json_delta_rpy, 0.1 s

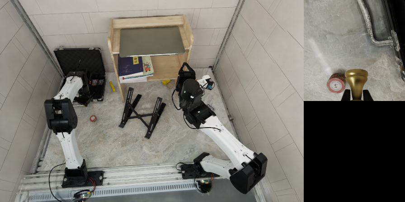R 350 -219 413, 99 -13 3, -3 -2 100, 51. L 413 321 93, 2 17 -98, 91 -41 -6, 14. Camera -182 -38 956, 56 -4 -83, -7 -100 0

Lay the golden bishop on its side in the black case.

{"left": {"position": {"x": 8.3, "y": 3.0, "z": 0.4}, "rotation": {"roll": 2.0, "pitch": -0.9, "yaw": 0.1}, "grip": 0.00}}
